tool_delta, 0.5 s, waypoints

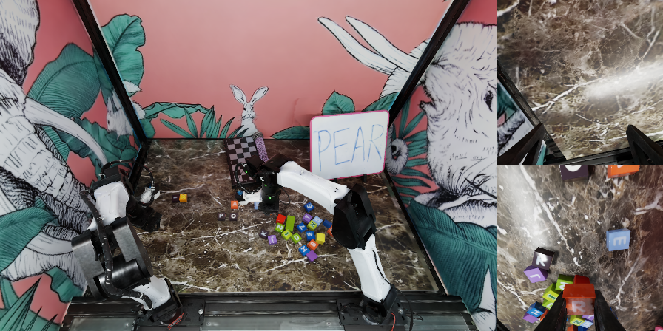R 82 777 435, -1 100 1, 10 -1 99, 28. L -340 763 369, 3 100 8, 94 0 -34, 92. Camera 863, 1 77 64, 100 -2 0

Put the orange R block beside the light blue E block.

R493549515501498615489 L501501500500501500501
